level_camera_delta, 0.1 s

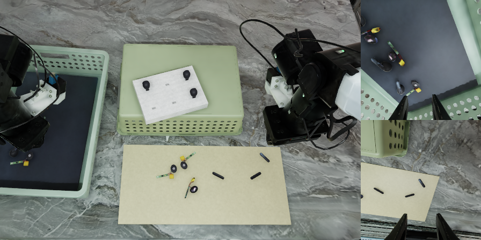R 232 597 255, 0 100 1, 98 0 19, 39. L -262 634 258, 0 100 4, 83 2 -55, 31. Camera 712, 5 90 44, 100 -6 0

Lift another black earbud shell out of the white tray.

R501513497498500500500 L529460506504529502501
